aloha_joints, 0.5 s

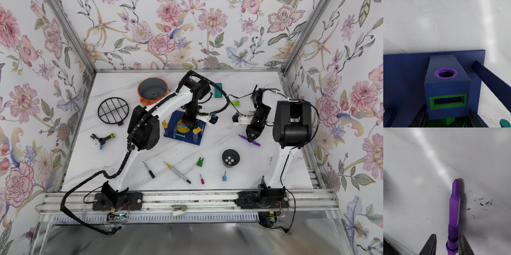R joints -2 116 78 -72 -7 -59, 280 -292 28, -36 12 -93, 76 -53 -37, 24. L joints -41 139 129 -83 7 69, 334 -13 72, -12 -6 -99, -94 33 10, 38. Camera -159 4 903, 50 -1 -87, -1 -100 0
[-0.719, 2.429, 2.259, -1.452, 0.129, 1.201, 0.40, -0.031, 2.026, 1.355, -1.262, -0.117, -1.033, 0.26]

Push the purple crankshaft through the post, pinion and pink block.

[-0.719, 2.429, 2.259, -1.452, 0.129, 1.201, 0.00, -0.027, 2.029, 1.328, -1.207, -0.137, -1.025, 0.27]
